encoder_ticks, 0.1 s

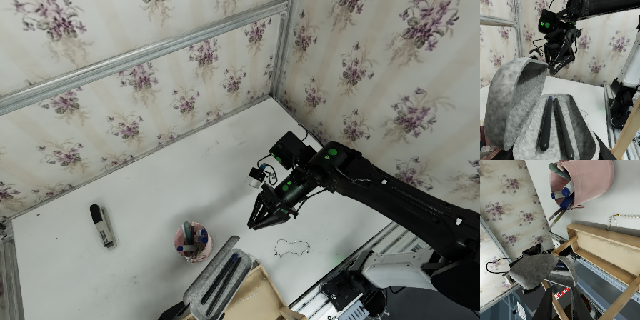R joints 14 85 73 -63 -58 36, 251 -104 236, -5 86 -51, -28 -50 -82, 19. L joints -32 43 11 33 40 -3, 170 69 223, 31 -95 1, -95 -31 4, 65. Camera 151 1 757, 44 -28 -86, -54 -84 0
2205,3018,2875,1329,1386,2455,19,1684,2542,2171,2426,2500,2009,65

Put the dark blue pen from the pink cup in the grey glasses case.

2197,3083,2961,1231,1366,2224,19,1684,2542,2171,2426,2500,2009,25
